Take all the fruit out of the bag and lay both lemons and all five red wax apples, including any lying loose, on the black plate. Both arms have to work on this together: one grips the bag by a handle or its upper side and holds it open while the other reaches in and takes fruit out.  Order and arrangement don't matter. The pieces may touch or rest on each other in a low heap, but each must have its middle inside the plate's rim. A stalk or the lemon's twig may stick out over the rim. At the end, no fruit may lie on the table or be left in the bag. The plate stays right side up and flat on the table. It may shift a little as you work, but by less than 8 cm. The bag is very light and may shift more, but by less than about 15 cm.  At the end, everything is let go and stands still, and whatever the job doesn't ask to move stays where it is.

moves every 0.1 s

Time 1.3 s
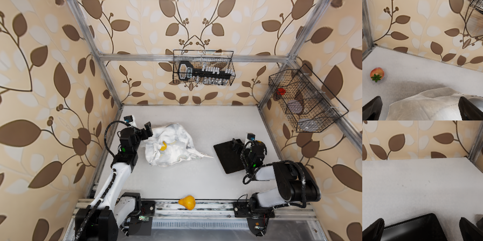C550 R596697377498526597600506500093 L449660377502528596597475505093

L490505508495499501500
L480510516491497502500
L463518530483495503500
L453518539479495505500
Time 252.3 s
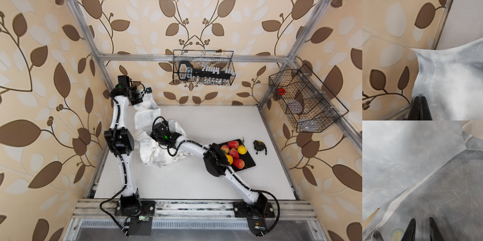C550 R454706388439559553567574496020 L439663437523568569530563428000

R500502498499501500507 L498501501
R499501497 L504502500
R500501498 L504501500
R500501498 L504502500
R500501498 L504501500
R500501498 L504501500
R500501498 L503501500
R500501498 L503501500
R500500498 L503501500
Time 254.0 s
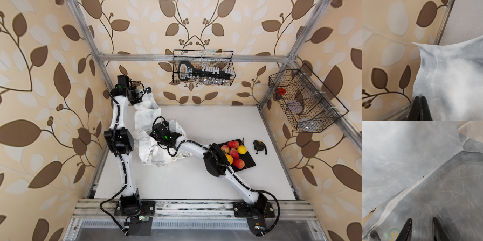C550 R454706388439559553567574494024 L438663437523568570530563428000

L501501499
hold
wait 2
R501502500502499498504 L499494495500500500514
R502503500504498497500 L496487491500500500511
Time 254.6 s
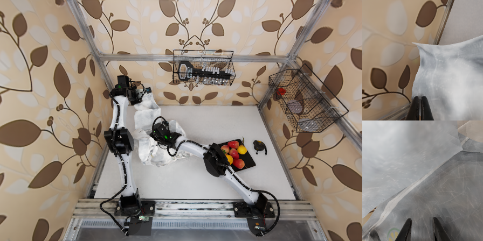C550 R454707388440560553567574494025 L438664437523569569530562428007

R503504501505498496507 L493479488500500500520
R504504502506497495506 L491470486501500500512
R504504504507497495509 L490465485502500500519
R505503506507496495506 L495468482501502499513
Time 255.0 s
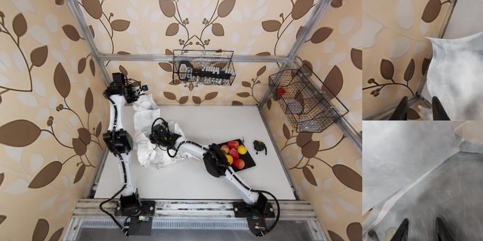C550 R455708387441560554570571496032 L434658435520568570531564429028

R506502507508496495508 L500474480499503499517
R506502509508496495506 L502478480498503498510
R507501510509496495509 L505485484498504498505
R507501512509496495506 L507489489498504497500
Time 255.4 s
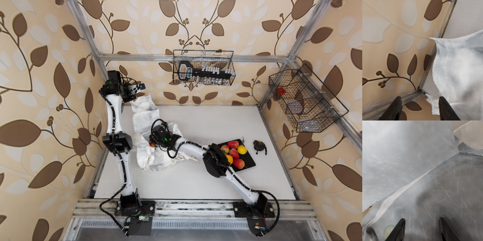C550 R455709387443561554574568502041 L431652431519569570531564430044

R508500513510497495509 L509491493499504497500
R508500514510497495507 L509490495500504497500
R509499514511497495509 L509488497501504497500
R509499515510497495507 L509487497501504498500
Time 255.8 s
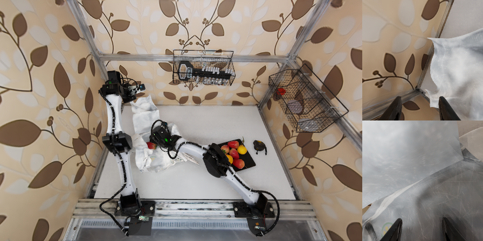C550 R456710387444561556576564507049 L431653430519570569531562428044

R510499516511498495509 L508488498501504498500
R510499517511498495507 L507489498501503498500
R510499517511498495509 L506490499501503499500
R510498518511498495507 L503491499
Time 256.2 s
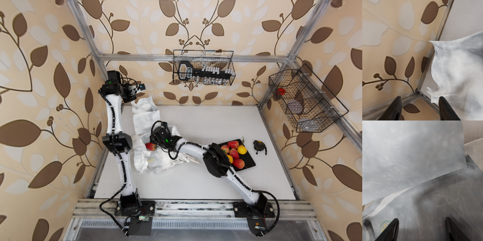C550 R458711387445561557579561512056 L432652430522569569531562428044

R509497517509499496505 L502492499
R507497516508499498500 L501492499
R507496516507499498500 L500492499
R506496515507499498500 L500493499
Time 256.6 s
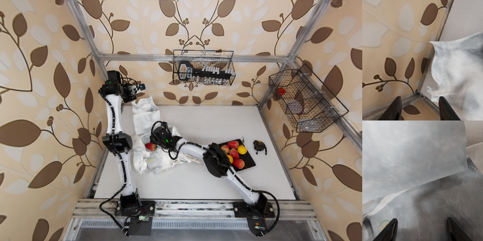C550 R458711387445560558580559514059 L433652430523568569530562428044

R506496515507500498500 L500493499
R506496515507500499500 L500493499
R505496513506499499500 L500494499
R504495511505500500500 L500495500
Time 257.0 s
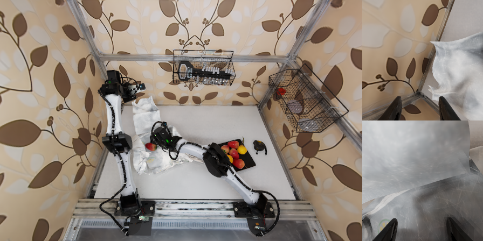C550 R458712388445559559580558517060 L433650429523568570530563429044

R503495510504500500500 L500498500
R502495508
R502496506
R501496504
